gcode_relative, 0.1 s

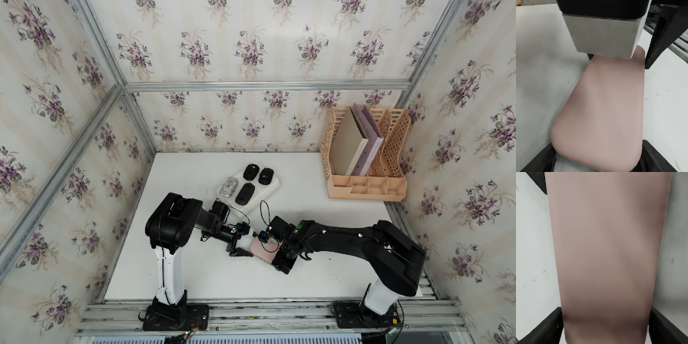R 184 -49 27, 9 14 -99, 86 -51 0, 75. L 243 63 12, -21 -89 -41, -97 24 0, 74. Camera -127 49 895, 64 -1 -77, -1 -100 0

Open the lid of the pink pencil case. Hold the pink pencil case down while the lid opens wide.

T1 G91 G1 X0.7 Y-0.4 Z0.1 A-0.1 B-0.2 C-0.3 S72.3
T2 G91 G1 X0.0 Y0.0 Z0.0 A0.0 B0.0 C0.0 S67.1
